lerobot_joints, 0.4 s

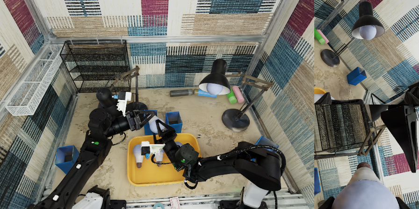R joints 68 99 42 72 34 -90, 266 74 242, 84 52 18, -7 -23 97, 64. L joints -14 54 41 19 51 -53, 256 103 345, 41 -91 5, -62 -23 75, 80. Camera -163 71 886, 65 0 -76, 1 -100 0
{"right_j1.pos": 68.2, "right_j2.pos": 99.5, "right_j3.pos": 41.7, "right_j4.pos": 72.3, "right_j5.pos": 34.4, "right_j6.pos": -89.9, "right_grip.pos": 70, "left_j1.pos": -14.4, "left_j2.pos": 54.0, "left_j3.pos": 41.3, "left_j4.pos": 18.7, "left_j5.pos": 51.4, "left_j6.pos": -53.0, "left_grip.pos": 86}

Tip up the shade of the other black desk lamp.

{"right_j1.pos": 69.9, "right_j2.pos": 101.9, "right_j3.pos": 45.0, "right_j4.pos": 73.8, "right_j5.pos": 30.8, "right_j6.pos": -106.4, "right_grip.pos": 64, "left_j1.pos": 1.9, "left_j2.pos": 46.6, "left_j3.pos": 33.4, "left_j4.pos": 41.7, "left_j5.pos": 65.9, "left_j6.pos": -52.8, "left_grip.pos": 86}
